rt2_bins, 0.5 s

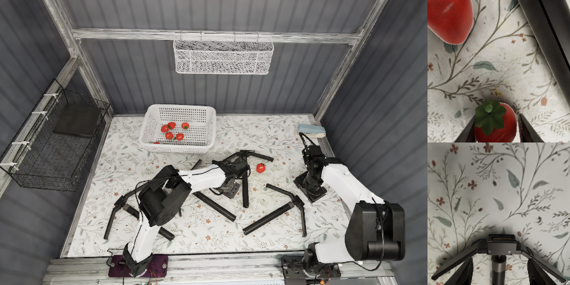R 253 -330 85, 7 -15 -99, -88 -48 1, 58. L 295 -14 20, 24 -10 -97, -54 -84 -5, 43. Camera -122 60 912, 60 -2 -80, 0 -100 2

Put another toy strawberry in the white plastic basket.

0 128 128 128 128 128 128 95 122 137 150 137 129 128 186
